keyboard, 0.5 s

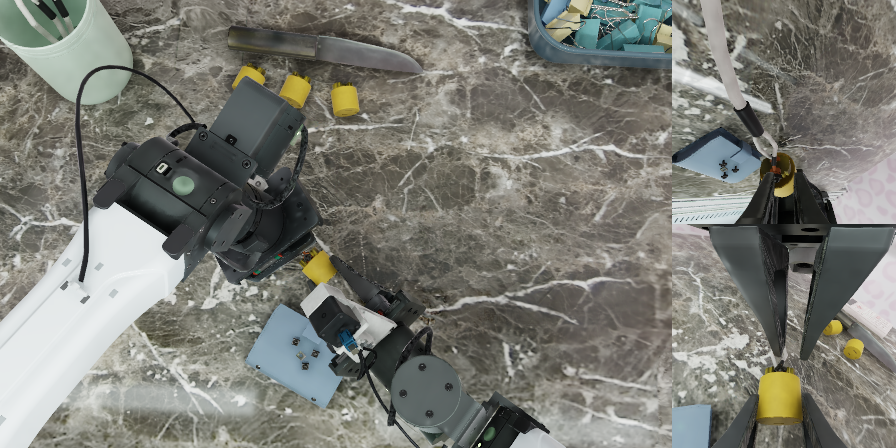R 8 680 52, -61 34 72, 68 -25 69, 31. L -22 658 87, 39 92 -5, 79 -30 54, 17. Camera 768, 2 99 16, 100 -2 0

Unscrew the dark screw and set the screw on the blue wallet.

R> x31
